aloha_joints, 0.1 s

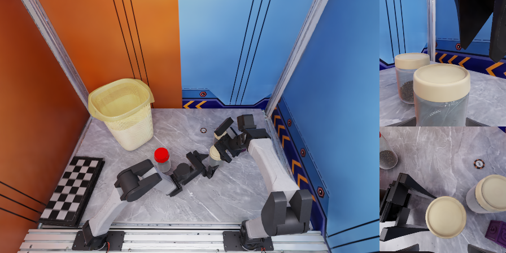R joints 5 84 74 -53 -23 -40, 321 -240 153, 39 42 -82, 76 -65 3, 73. L joints -55 137 66 75 -3 0, 342 -182 43, 60 -80 6, -80 -60 1, 71. Camera -126 -67 881, 64 0 -77, 0 -100 0
[-0.966, 2.394, 1.153, 1.302, -0.046, -0.008, 0.96, 0.083, 1.463, 1.292, -0.918, -0.398, -0.695, 0.99]

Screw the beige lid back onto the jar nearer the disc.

[-0.968, 2.399, 1.148, 1.292, -0.065, -0.006, 0.82, 0.081, 1.495, 1.255, -0.918, -0.343, -0.674, 1.00]
